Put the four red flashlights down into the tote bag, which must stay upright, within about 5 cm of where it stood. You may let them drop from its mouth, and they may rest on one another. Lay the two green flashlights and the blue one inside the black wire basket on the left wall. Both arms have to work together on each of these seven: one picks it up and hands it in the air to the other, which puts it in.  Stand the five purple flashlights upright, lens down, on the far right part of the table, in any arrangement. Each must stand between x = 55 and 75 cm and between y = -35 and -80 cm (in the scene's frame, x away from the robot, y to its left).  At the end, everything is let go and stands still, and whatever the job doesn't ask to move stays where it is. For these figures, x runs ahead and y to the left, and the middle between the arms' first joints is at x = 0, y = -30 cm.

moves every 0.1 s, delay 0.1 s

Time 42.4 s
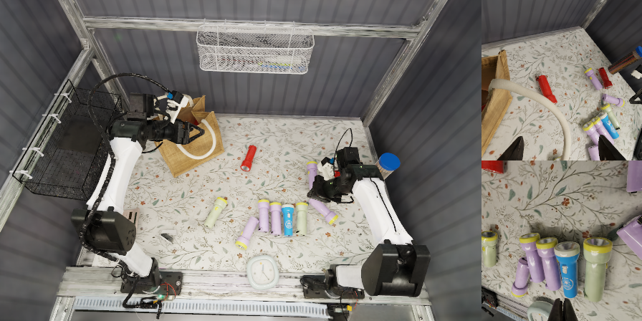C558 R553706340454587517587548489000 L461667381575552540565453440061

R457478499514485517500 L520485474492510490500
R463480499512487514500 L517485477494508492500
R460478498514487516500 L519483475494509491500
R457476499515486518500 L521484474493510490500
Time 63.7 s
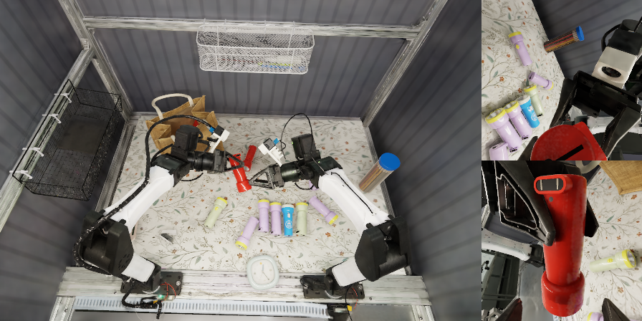C558 R504681342406533492523578558065 L494679355594533507533414462036

R507519510491509487500 L467462505514498506490
R505521513491511486500 L466464504515497507490
R504519515491513486500 L464468504514495509490
R503519516491513485500 L462469507514494511490
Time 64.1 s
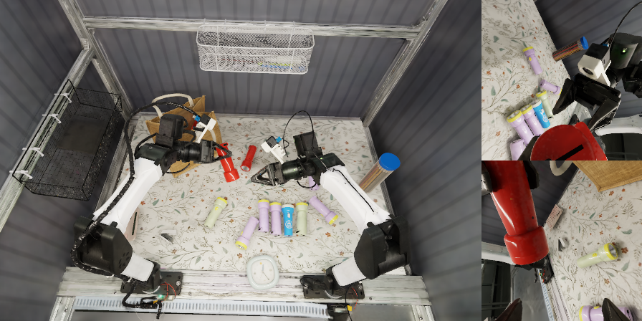C558 R507685346410543499536577553065 L484670360592537515540420456036

R503518516491514485507 L461467508515493512490
R501519516491514485507 L461467508515494512490
R502520514491514485500 L462472509514494512490
R502521515491514484505 L461476511513493513490
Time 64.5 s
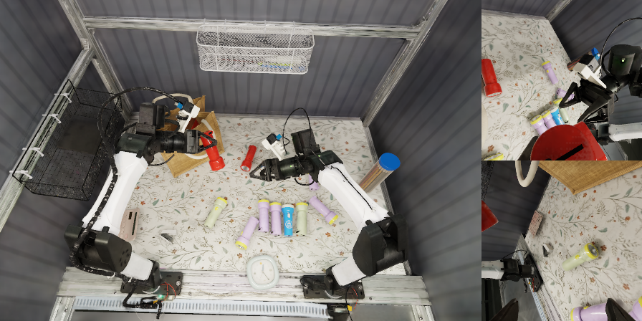C558 R507689352417555508553573543071 L471658366585543530552432448036

R503521516491515484505 L462480515512493513490
R503520515491514485500 L464484515510493513490
R504521516491515484500 L466487522511492514490
R504522517491516483500 L467491526513492514490
